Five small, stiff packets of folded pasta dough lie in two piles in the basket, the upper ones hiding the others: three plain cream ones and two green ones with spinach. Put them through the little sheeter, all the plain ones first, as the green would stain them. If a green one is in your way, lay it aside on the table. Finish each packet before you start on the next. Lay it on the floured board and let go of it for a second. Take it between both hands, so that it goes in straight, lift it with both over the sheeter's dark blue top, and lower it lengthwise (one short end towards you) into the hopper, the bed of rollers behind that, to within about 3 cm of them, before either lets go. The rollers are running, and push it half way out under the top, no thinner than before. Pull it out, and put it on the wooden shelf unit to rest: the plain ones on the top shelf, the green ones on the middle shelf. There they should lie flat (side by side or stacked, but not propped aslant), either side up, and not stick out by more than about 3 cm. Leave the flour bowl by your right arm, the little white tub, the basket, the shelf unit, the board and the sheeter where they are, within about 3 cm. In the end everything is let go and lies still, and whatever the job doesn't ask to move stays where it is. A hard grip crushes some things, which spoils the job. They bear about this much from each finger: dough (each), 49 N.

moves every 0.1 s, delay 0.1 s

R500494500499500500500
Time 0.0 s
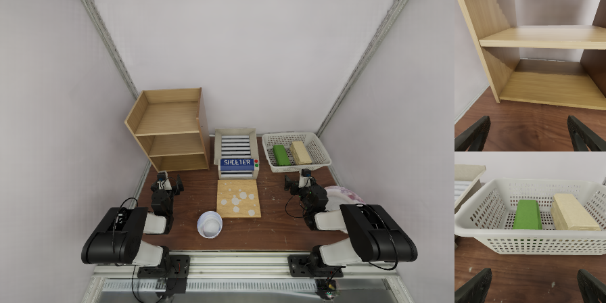C550 R587673357496527596600497505090 L424668351476518595597503524091

R500487500497500500500
R500476501495500500500
R501469503492500500500
R504475507486500500500
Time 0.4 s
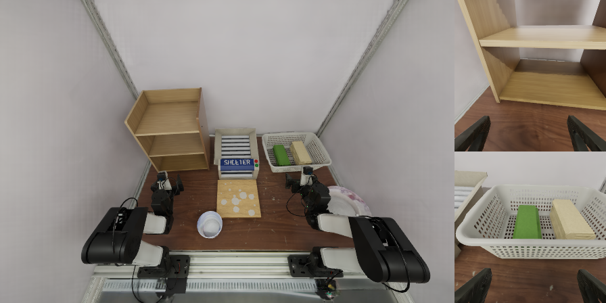C550 R587663358496525597600497505090 L424668351476518595597503524091

R507488508480500499500
R512504514474500499500
R515514518471499499500
R518519524470498500500
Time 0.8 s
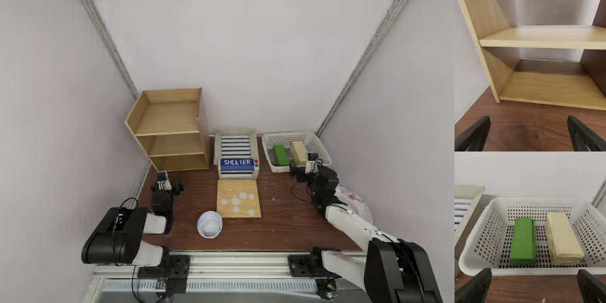C550 R591653365498538593600497503090 L424668351476518595597503524091

R518522527470498500500
R518522527471497500500
R517519526473497500500
R517516525474497500500
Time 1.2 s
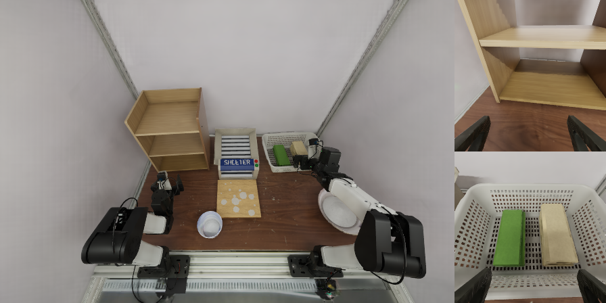C550 R598656378498559581600498504090 L424668351476518595597503524091

R518515525474498500500
R517514523475498501500
R515515518477498501500
R511516508479498501500
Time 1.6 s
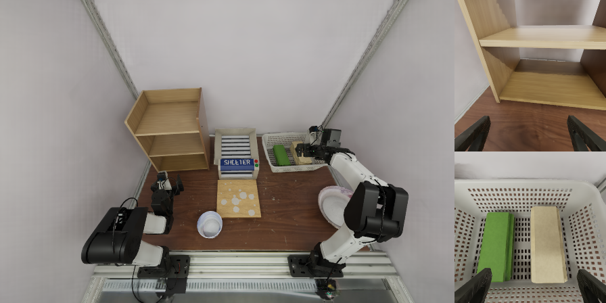C550 R605656391499573568600498504090 L424668351476518595597503524091

R508516503482498501500
R507514501484498501500
R507512502487498501500
R507511501489499501500
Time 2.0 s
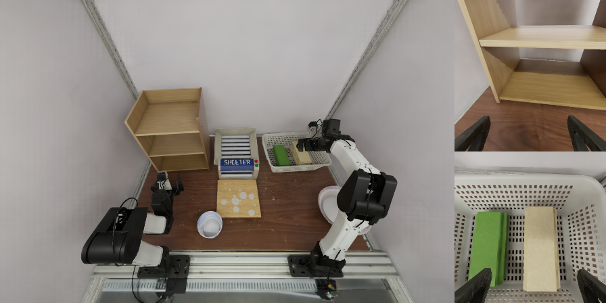C550 R608657395498581559600499505090 L424668351476518595597503524091

R505510498491499501500
R504509498492499501500
R504508500493499501500
R505507502494499501500
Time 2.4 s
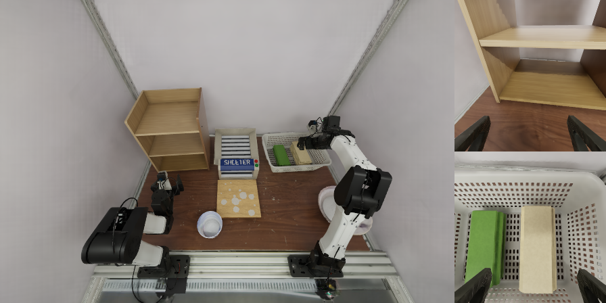C550 R609658397497583555600499506090 L424668351476518595597503524091

R506508502494499501500
R505508500495499501500
R503507498495499501500
R501507497496499501500
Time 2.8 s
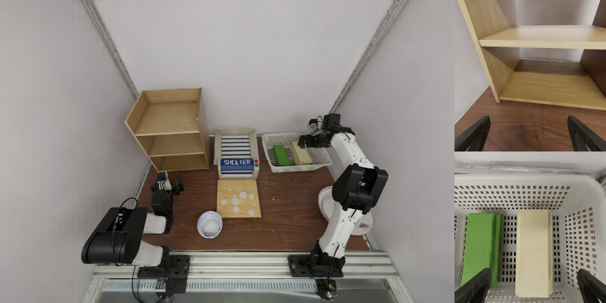C550 R611658398497585553600499506090 L424668351476518595597503524091

R500506497497499501500
R500506497497499501500
R500507497497500501500
R500506497497500501500
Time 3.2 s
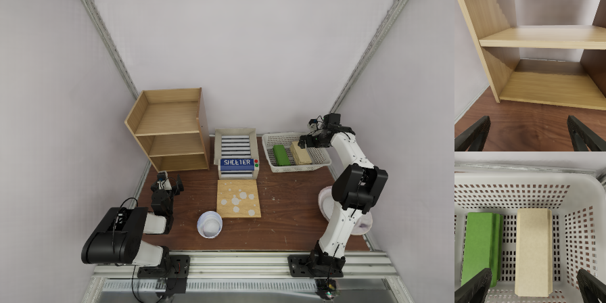C550 R611658398497585553600499506090 L424668351476518595597503524091

R501506498497500501500
R501504499
hold
hold
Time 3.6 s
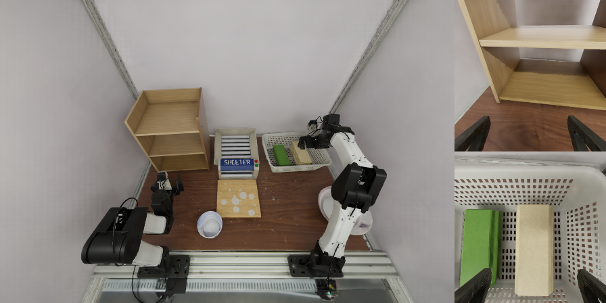C550 R611660398497586550600500506090 L424668351476518595597503524091

hold
hold
hold
hold
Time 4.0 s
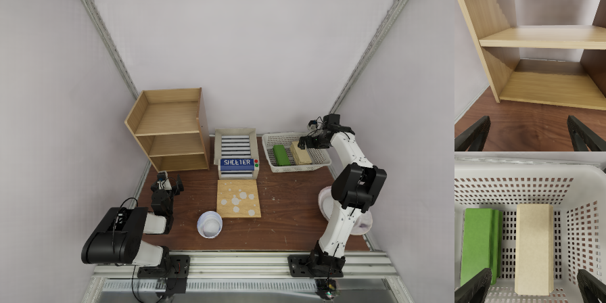C550 R611660397496586550600501506090 L424668351476518595597503524091

hold
hold
hold
hold
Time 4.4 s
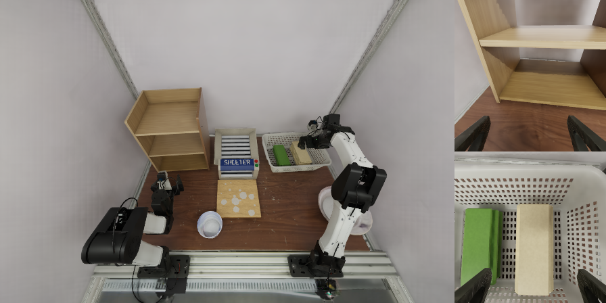C550 R611660397496586550600501506090 L424668351476518595597503524091

hold
hold
hold
hold
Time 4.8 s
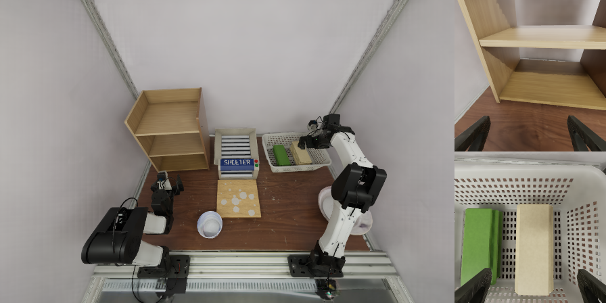C550 R611660397496586550600501506090 L424668351476518595597503524091

R500504502
R500508504
R500517508
R500525512
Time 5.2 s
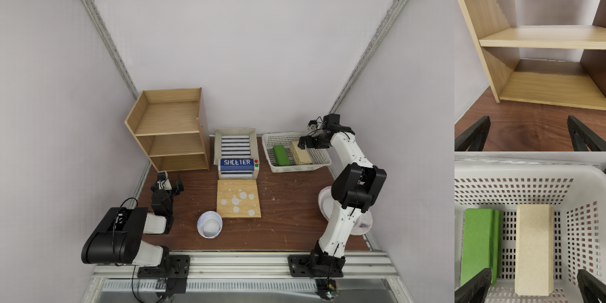C550 R611660398496586550600501506090 L424668351476518595597503524091

R500535515
R500541515
R499543512
R499542509
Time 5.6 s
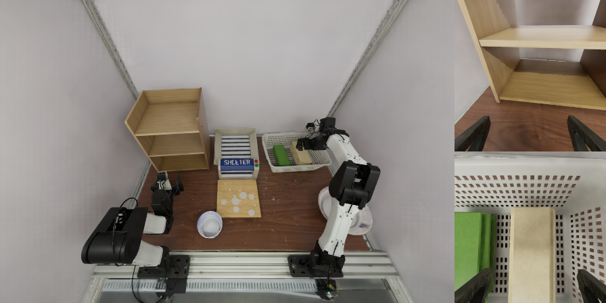C550 R612671402496587550600501506090 L424668351476518595597503524091

R498534506
R498528505
R498517505
R498511504
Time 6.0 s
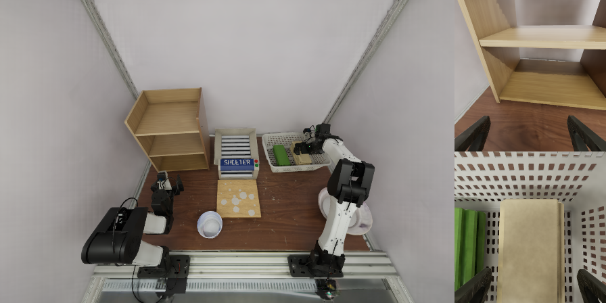C550 R612679403496587550600501506090 L424668351476518595597503524091

R498508502501501500494
R498508500500501500494
R497509499500501500489
R497509498499500500489
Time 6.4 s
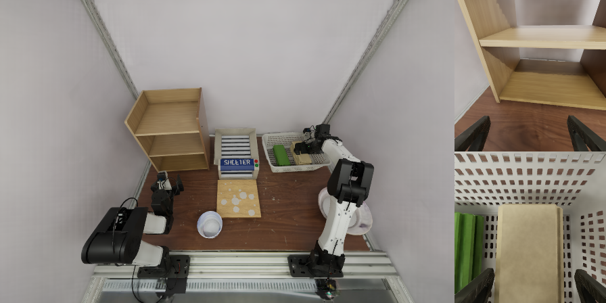C550 R612679404497586551600500506081 L424668351476518595597503524091

R498507498499501500489
R500503500500501500489
R501502500500501500489
R502502500500501500489
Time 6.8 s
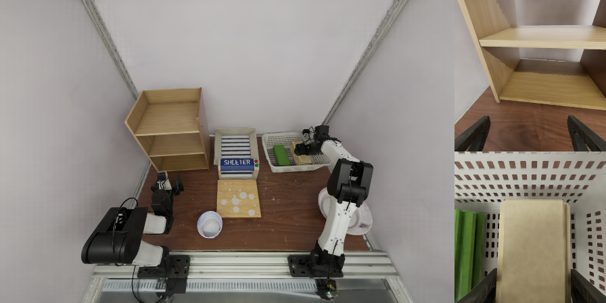C550 R611680403495586551600501507070 L424668351476518595597503524091

R501502500500501500494
R501502500500501500494
R501494501500501500494
R501487502500501500504
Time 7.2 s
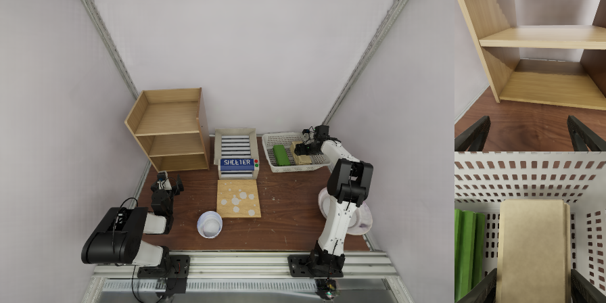C550 R611680403495586551600501507070 L424668351476518595597503524091

R501475503
R502463504
R502452503
R501441503
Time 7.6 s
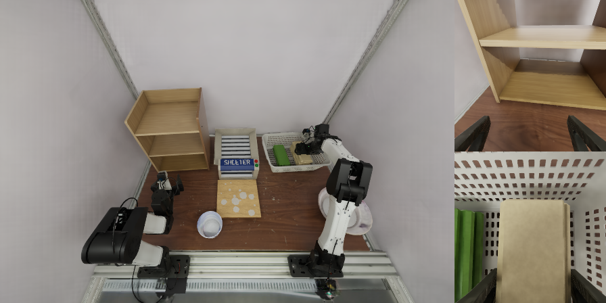C550 R612679403496589546600502505070 L424668351476518595597503524091

R500436503505500499500
R500437504507499499500
R499450504507499499500
R499462503506499500500
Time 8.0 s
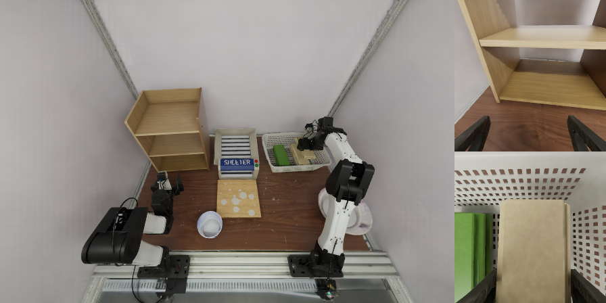C550 R612669402497589546600501504070 L424668351476518595597503524091

R499468504506499500500
R499466507508499499500
R500465510510499499500
R500464511510499499500
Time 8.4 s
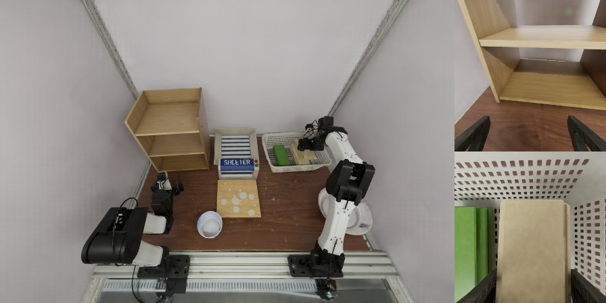C550 R612670401496590543600502504070 L424668351476518595597503524091

R500466511510499499500
R500469509509499499500
R499478505506499500500
R498484502504499500500
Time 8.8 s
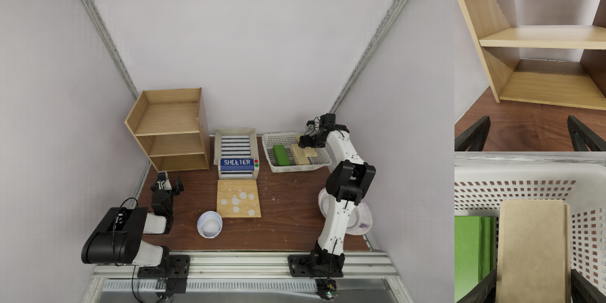C550 R613665403497588547600501504070 L424668351476518595597503524091

R498485501504499500500
R499486501504499500500
R499490501
R499497501
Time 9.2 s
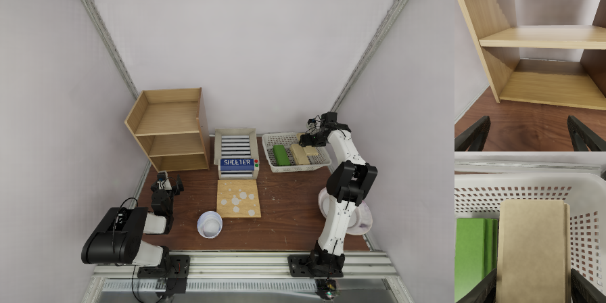C550 R612660403497586550600501505070 L424668351476518595597503524091

R500504501
R500509500
R500510500
R500509500
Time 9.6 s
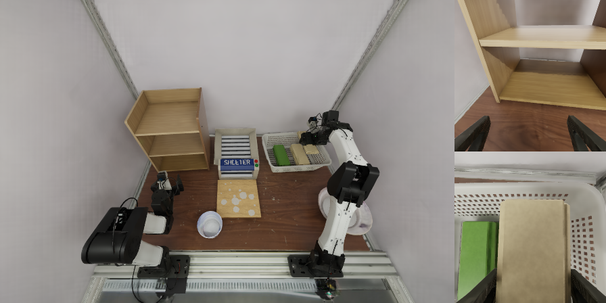C550 R612659404497586552600500505070 L424668351476518595597503524091

R500509499
R500508499
R500507499
R500504500
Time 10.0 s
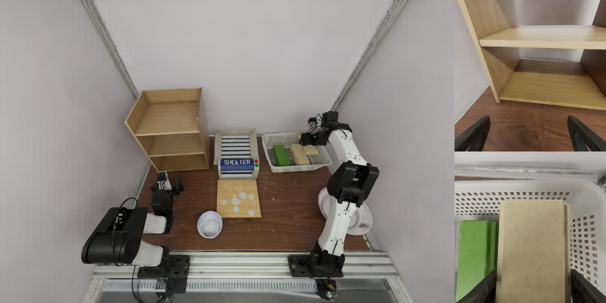C550 R612660403497586551600501505070 L424668351476518595597503524091

R501503501
R501503500
R501503500
R500503500
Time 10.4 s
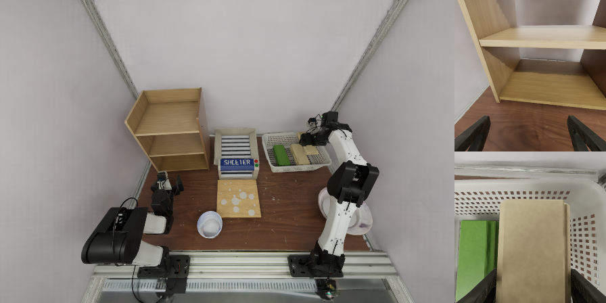C550 R612660403497586551600501505070 L424668351476518595597503524091

R500503501
R500502500
R501502500
R500502500
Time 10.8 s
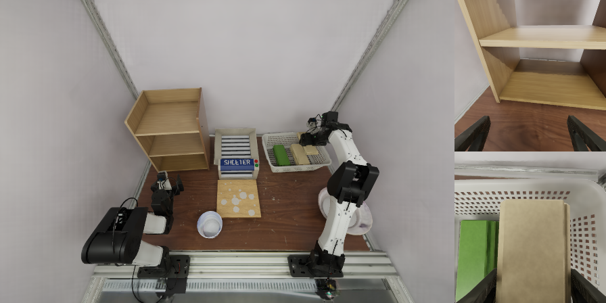C550 R612660403497586551600501505070 L424668351476518595597503524091

R500502500
R500502501
R500502500
hold
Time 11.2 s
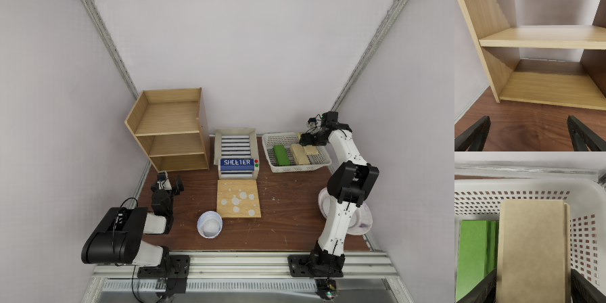C550 R612661403497586551600501505070 L424668351476518595597503524091

hold
hold
R500493499
R499486499
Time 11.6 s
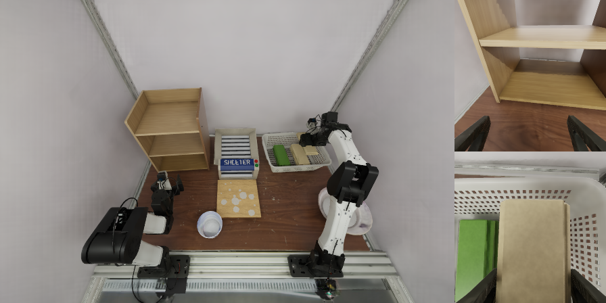C550 R612661403497586550600501505070 L424668351476518595597503524091

R493480494499501500500
R487477488
R477483478
R469485469498502500500
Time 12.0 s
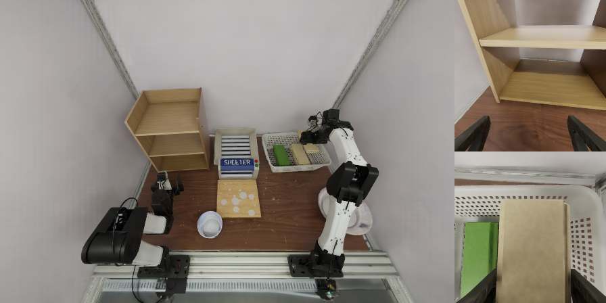C550 R611658403497586551600500506070 L424668351476518595597503524091

R463482463
R463475465503503500500
R466472471507504499500
R469475474508505499500
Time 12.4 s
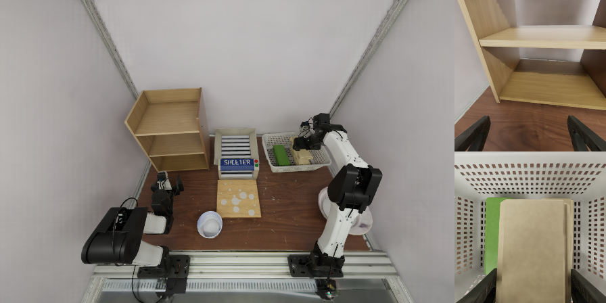C550 R598659392495590544600502507070 L424668351476518595597503524091

R471480473506505499500
R471484472505505499500
R471486472505505499500
R471486470505506499500
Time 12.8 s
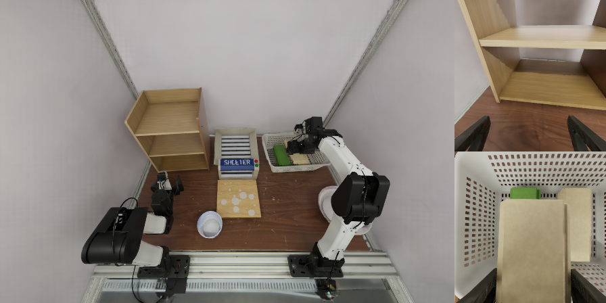C550 R586657382495589546600502507070 L424668351476518595597503524091

R471486470505506499500
R472486471505506499500
R473487471505506499500
R474489471504506499500
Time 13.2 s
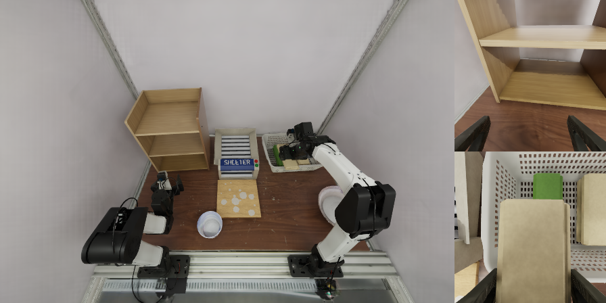C550 R575655374495588546600502507070 L424668351476518595597503524091

R474490470504507499500
R474491469503507499500
R475492468503507499500
R477493468503507498500
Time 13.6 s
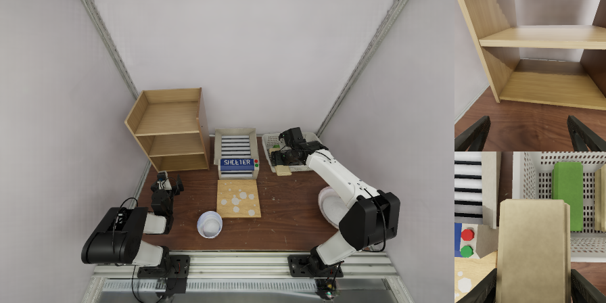C550 R561654364494588547600502507070 L424668351476518595597503524091

R479495467502508498500
R480496466502508497500
R481499465501508497500
R482501465501508497500
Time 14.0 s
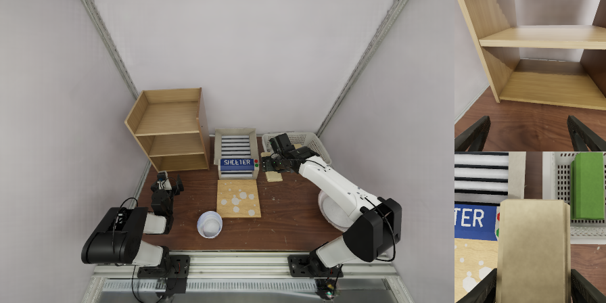C550 R549653355494587548600503508070 L424668351476518595597503524091

R484505465501509497500
R485508467502509496500
R487514468502509496500
R489517471503509496500
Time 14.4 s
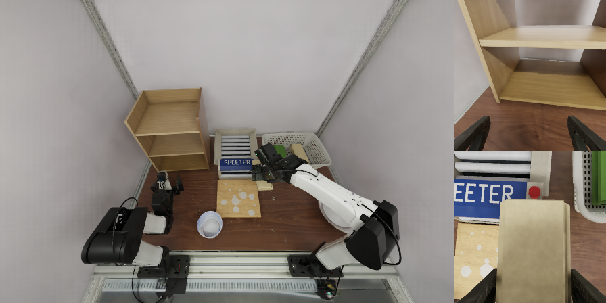C550 R537657345494588547600503507070 L424668351476518595597503524091

R492522475503509496500
R493524480505509497500
R493528486506509497500
R494533489506508497500
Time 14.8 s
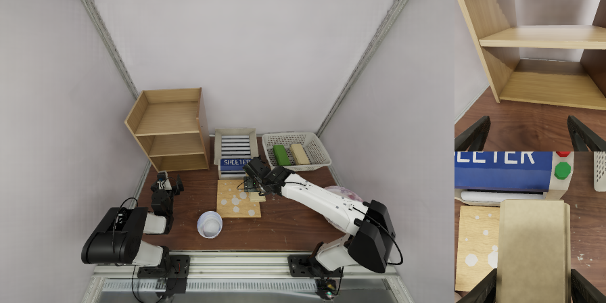C550 R530665336494589545600503506070 L424668351476518595597503524091

R496538492505508496500
R499542495505507496500
R501543496505507496500
R502541497506506496500
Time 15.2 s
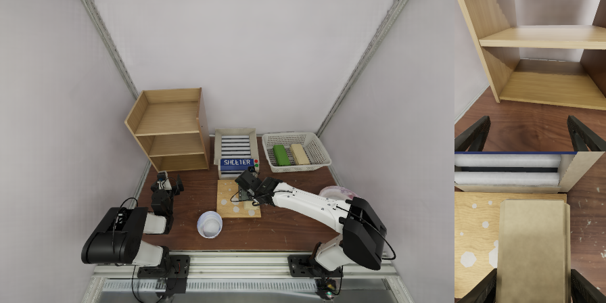C550 R526677332495589544600503504070 L424668351476518595597503524091

R503535500506506496500 L505500499499500500500
R505530502507505496500 L509499499498501500500
R509523504507505496500 L516498497496501499500
R511519505507505496500 L521497496494500499500
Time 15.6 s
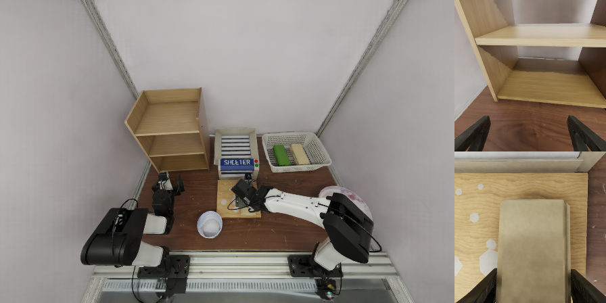C550 R523687330495589545600504503070 L426668350478519596597504522091

R513512504506505495500 L528498495492500499500
R513508504505504495500 L530500495489499499500
R514505502505504494521 L532502495487498499500
R516505501504504493521 L531503493486497499500
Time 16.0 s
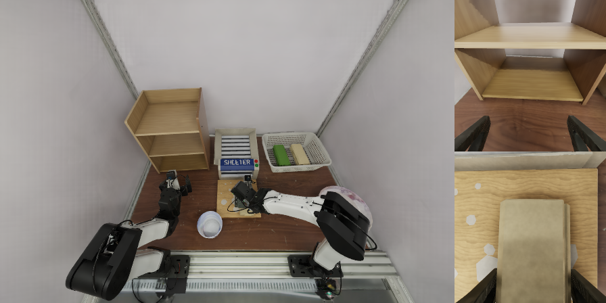C550 R522689332493588547600506503076 L440665349484525596599503515091

R518507499503504492514 L531506492485496499500
R520509495501504491500 L529507490484496500500
R519503493499503493500 L529505490484496500500
R517497492498502496500 L529503490485496500500
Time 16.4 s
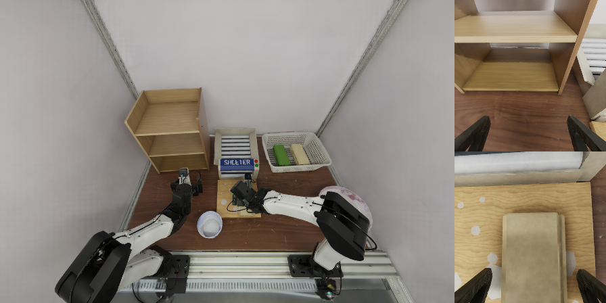C550 R523688333496586552600505500089 L454665348488538592599504511091

R514486493497501500500 L529501490486496500500
R511475495498500503500 L529502489486496500500
R512475499497500508494 L529505489485496501500
R514480501496500511494 L529505488485497502500
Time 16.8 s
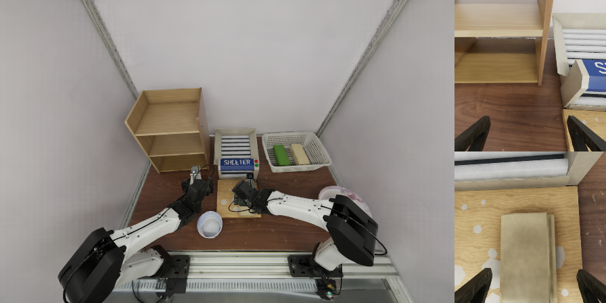C550 R524681333493584553600509500087 L468663346492548587600502508091

R518487506495499516489 L529505488486497502500
R519493508495497519489 L529505487487497502500
R515495510495496522489 L529506486487497502500
R510493512497495525489 L529506485487498502500
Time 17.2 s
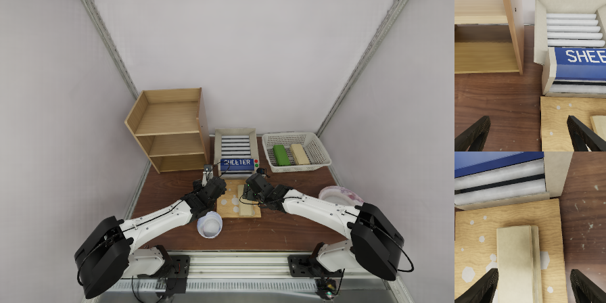C550 R533677337482584552597525494072 L482663343494559581600502505091

R505492512498493527489 L528506484487498502500
R503491511499492527489 L528508483488498502500
R501491511500492528489 L529511481487498502500
R499490511501492528492 L529513479487499501500
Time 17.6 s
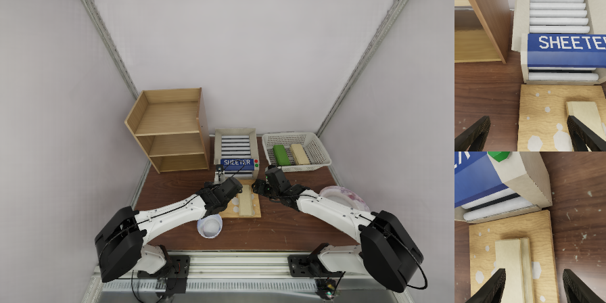C550 R539676342463578551588547491055 L494664339496567574600502504091

R498490509501492526500 L528514477487499501500
R496489508502492524500 L528515476488500501500
R492489503502492518500 L527516475488500501500
R490492499502492512500 L527517475488500501500
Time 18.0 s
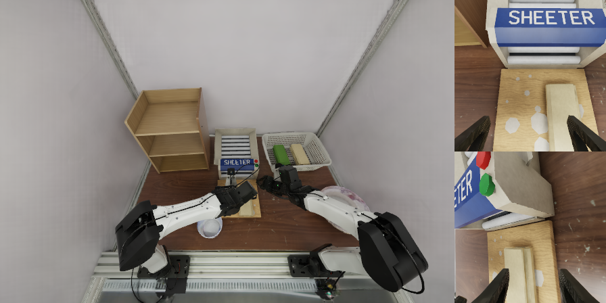C550 R542675345450569552578563492052 L504667334498574567600501501091

R490496497501493507500 L525517475489499502500
R493499496500495505500 L521516477490499502500
R496501496499496504500 L514514481492499502500
R497502496499496503500 L509512484493499502500
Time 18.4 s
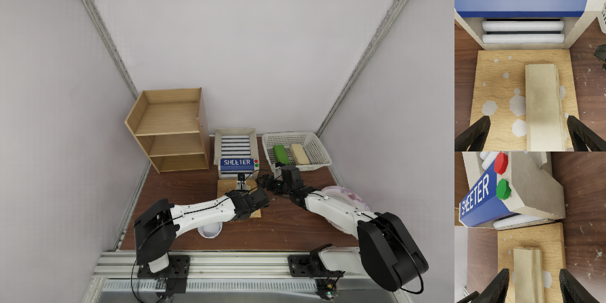C550 R540673346443565551574568496052 L515672326501580560600500499091

R498502497499497502500 L508510487494499502500
R499502498 L508508489495499503500
R499502499 L506507490495499503500
R500502500 L503506492496499503500
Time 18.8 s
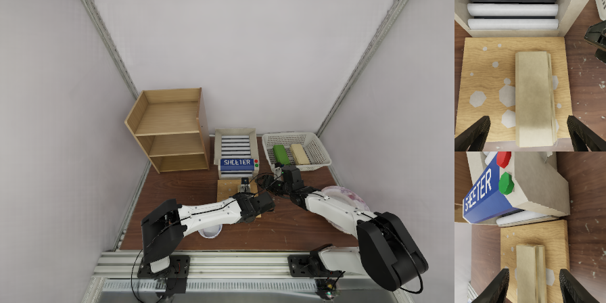C550 R539673345440564549572569497052 L519674323502583556600499499091

L501505493496499503500
L501506493497499503500
L502506493497500503500
L502506493497500504500
